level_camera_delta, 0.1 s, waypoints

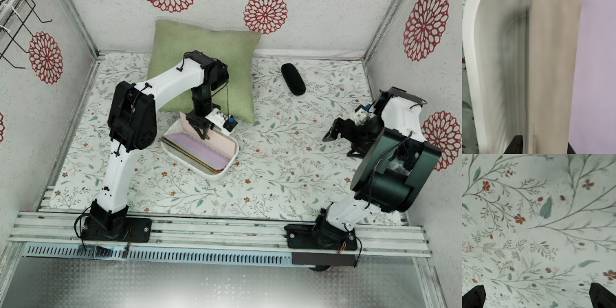R 333 733 435, -34 93 15, 86 37 -35, 93. L -82 762 503, 1 96 -29, -53 -24 -82, 26. Camera 839, 0 87 49, 100 0 0

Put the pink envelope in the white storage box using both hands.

R500500501500500500501 L510460510511500497502
